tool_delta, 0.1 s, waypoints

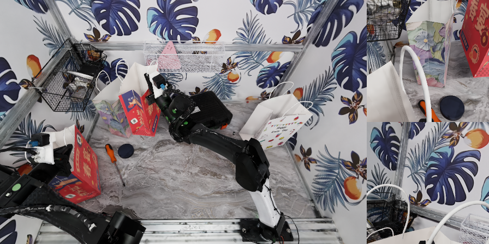R -126 375 511, -58 -44 69, 80 -15 58, 3. L -381 503 283, 9 31 95, 99 4 -10, 3. Camera 808, 1 78 63, 100 -2 0

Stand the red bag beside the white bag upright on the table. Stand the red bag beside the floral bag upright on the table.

R462481515489496495497 L500500500500500501497
